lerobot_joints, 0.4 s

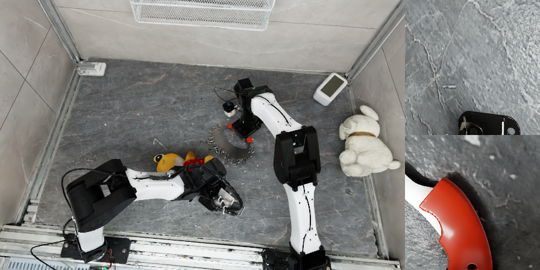R joints 21 138 114 -66 0 -24, 435 -144 13, -1 -1 -100, 70 -71 0, 29. L joints -57 109 56 -3 19 62, 186 -89 22, -1 -62 -78, -83 45 -35, 5. Camera -47 -12 924, 46 2 -89, 8 -100 1
{"right_j1.pos": 21.1, "right_j2.pos": 138.2, "right_j3.pos": 114.0, "right_j4.pos": -66.3, "right_j5.pos": 0.4, "right_j6.pos": -24.0, "right_grip.pos": 30, "left_j1.pos": -57.2, "left_j2.pos": 109.0, "left_j3.pos": 55.7, "left_j4.pos": -2.6, "left_j5.pos": 19.4, "left_j6.pos": 61.7, "left_grip.pos": 5}

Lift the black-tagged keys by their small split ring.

{"right_j1.pos": 21.1, "right_j2.pos": 138.2, "right_j3.pos": 114.0, "right_j4.pos": -66.3, "right_j5.pos": 0.4, "right_j6.pos": -24.0, "right_grip.pos": 11, "left_j1.pos": -57.2, "left_j2.pos": 109.0, "left_j3.pos": 55.3, "left_j4.pos": -2.4, "left_j5.pos": 19.4, "left_j6.pos": 61.7, "left_grip.pos": 10}
